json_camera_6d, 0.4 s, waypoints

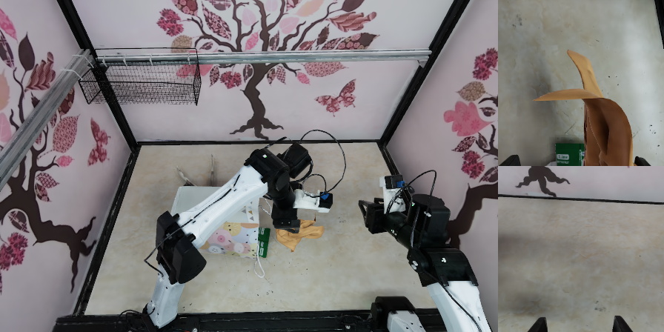R 333 103 732, -20 -34 92, 98 -10 18, 46. L 129 141 738, 41 62 67, -19 77 -61, 76. Camera 884, 0 -64 -76
{"right": {"position": [0.333, 0.103, 0.732], "rotation": [-0.033, -0.933, -0.358, 0.979, -0.102, 0.177], "gripper": 0.046}, "left": {"position": [0.129, 0.141, 0.738], "rotation": [0.891, -0.126, -0.435, -0.186, 0.774, -0.605], "gripper": 0.076}}

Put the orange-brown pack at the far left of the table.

{"right": {"position": [0.333, 0.103, 0.732], "rotation": [-0.034, -0.933, -0.358, 0.979, -0.104, 0.178], "gripper": 0.045}, "left": {"position": [0.084, 0.077, 0.664], "rotation": [0.788, -0.526, -0.321, 0.234, 0.737, -0.634], "gripper": 0.073}}
